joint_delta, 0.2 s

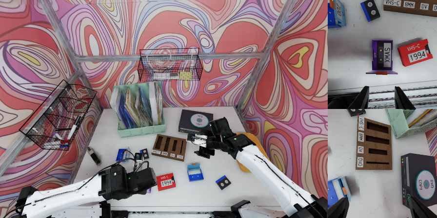R joints 21 72 62 -45 -14 -57, 290 -145 199, 44 45 -78, 90 -22 38, 82. L joints -72 64 61 -76 -22 -64, 120 136 177, 41 -4 -91, -11 -99 0, 36. Camera -89 3 843, 70 3 -71, 1 -100 -3

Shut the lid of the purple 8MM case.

L507503485517500509500
